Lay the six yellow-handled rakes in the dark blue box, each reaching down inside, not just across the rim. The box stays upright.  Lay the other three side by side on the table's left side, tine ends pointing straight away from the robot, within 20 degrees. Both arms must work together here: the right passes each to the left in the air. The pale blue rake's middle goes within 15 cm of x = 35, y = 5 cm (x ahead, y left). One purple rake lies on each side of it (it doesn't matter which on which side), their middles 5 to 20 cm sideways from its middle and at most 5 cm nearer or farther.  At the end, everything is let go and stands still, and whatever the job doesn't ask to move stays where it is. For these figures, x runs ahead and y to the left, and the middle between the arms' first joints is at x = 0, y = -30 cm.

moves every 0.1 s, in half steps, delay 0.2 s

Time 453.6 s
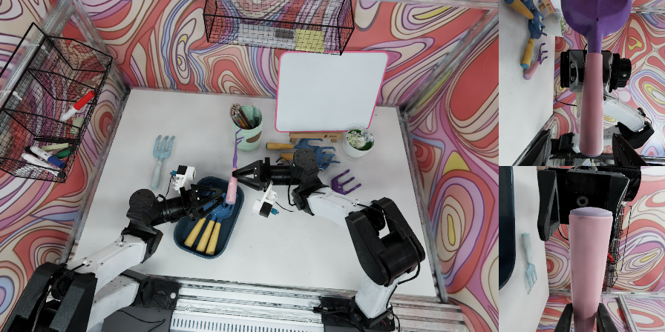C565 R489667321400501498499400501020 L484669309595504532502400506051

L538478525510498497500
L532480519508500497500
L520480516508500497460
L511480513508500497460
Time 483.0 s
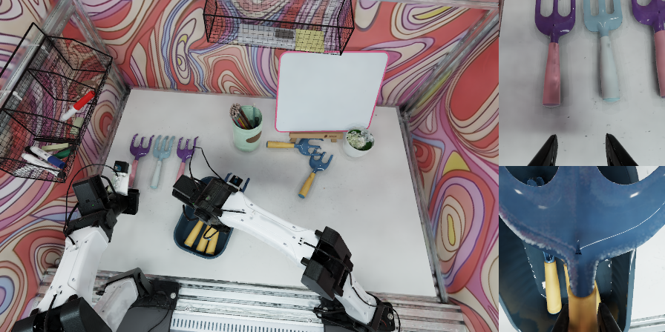C565 R473693294495599509591509459023 L410696320499578563599509491043

R485492491498490502490
R502494502
R500494502
R498494504
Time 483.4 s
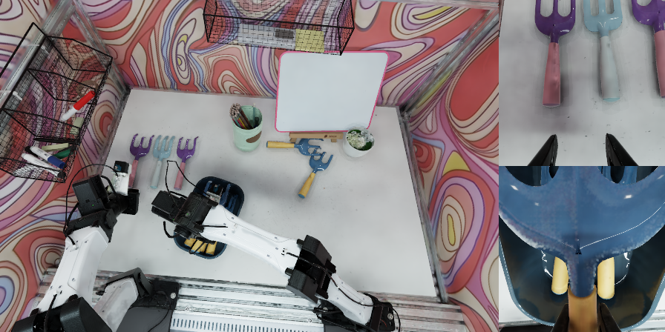C565 R469693290495599509594508466023 L410696320499578563599509491043

R498494504
R496494504
R496494504
R496496502
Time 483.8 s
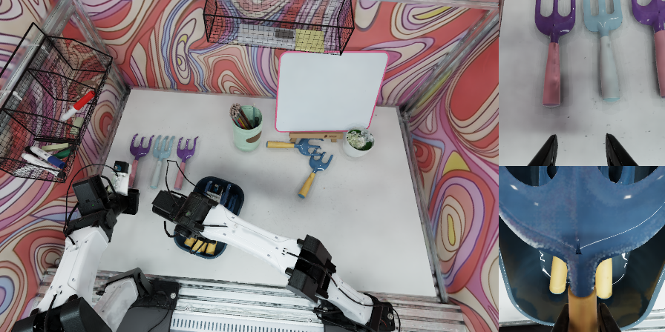C565 R469693290495600508594508467023 L410696320499578563599509491043

hold
hold
hold
hold
